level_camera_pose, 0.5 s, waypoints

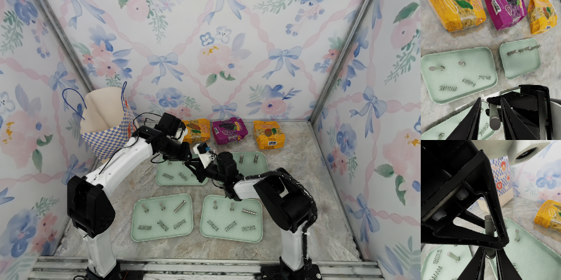R -113 722 488, -89 13 44, 46 24 86, 16. L -120 700 505, 37 88 31, 92 -30 -23, 32. Camera 878, -3 76 64, 100 3 0
R472680372411513544546524586016 L470675376537588531592470477032

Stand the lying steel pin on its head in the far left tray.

R472681372411514544544504589000 L469673374537587532592469476033
